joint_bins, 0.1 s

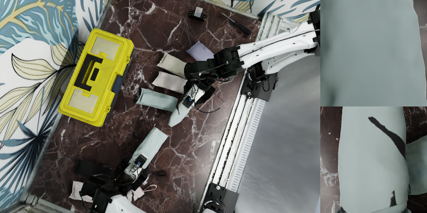R joints 31 80 49 -33 -22 -36, 241 -88 96, 15 53 -83, 95 -31 -3, 52. L joints 2 118 93 -78 34 112, 347 223 92, -18 -57 -80, -96 29 1, 64. Camera 312 72 909, 4 -11 -99, -94 -35 0

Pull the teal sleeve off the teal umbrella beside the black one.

140 131 128 137 141 150 32 132 126 131 127 129 121 64
